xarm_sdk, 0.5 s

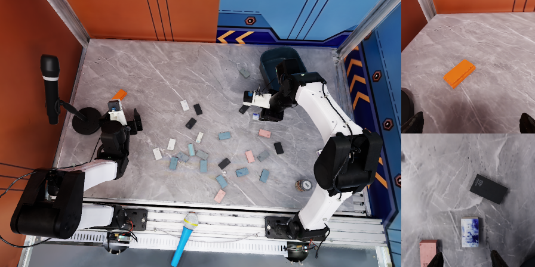R 404 -197 69, 5 25 -97, 99 -17 1, 49. L 374 331 74, 89 24 -39, 21 -97 -12, 94. Camera 67 18 818, 31 2 -95, 5 -100 0
right.set_servo_cartesian([404.2, -197.1, 68.8, 179.4, -14.7, 80.3])
right.set_gripper_position(443)
left.set_servo_cartesian([374.2, 331.0, 74.1, -162.6, -65.7, -4.0])
left.set_gripper_position(850)

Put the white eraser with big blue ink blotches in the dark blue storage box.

right.set_servo_cartesian([407.6, -196.7, 45.4, 179.6, -14.7, 80.1])
left.set_servo_cartesian([374.2, 331.0, 74.2, -162.6, -65.7, -4.0])
